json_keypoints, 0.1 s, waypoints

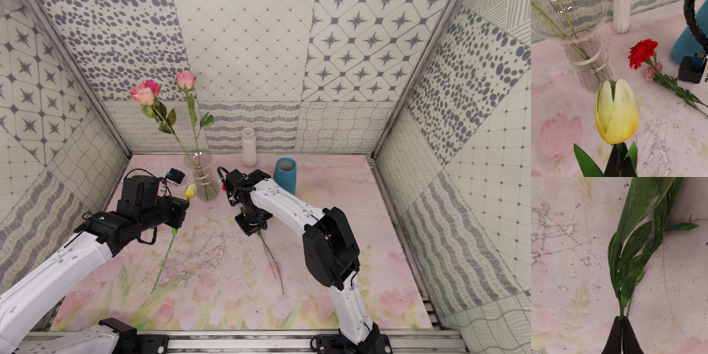R 314 -30 86, 0 -1 -100, 59 -81 1, 4. L 336 177 200, 67 -30 -68, -41 -91 0, 2. Camera -46 -60 800, 63 0 -77, 0 -100 1
{"right": {"points": [313.9, -28.8, 206.2, 307.3, -20.2, 86.1, 321.2, -39.2, 86.3]}, "left": {"points": [255.6, 212.8, 281.6, 331.5, 166.3, 200.3, 340.7, 186.8, 200.3]}}

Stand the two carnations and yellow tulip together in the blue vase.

{"right": {"points": [312.8, -26.8, 145.4, 307.1, -19.5, 25.3, 318.7, -35.7, 25.4]}, "left": {"points": [255.5, 213.0, 282.2, 331.7, 168.0, 200.6, 339.9, 186.3, 200.6]}}
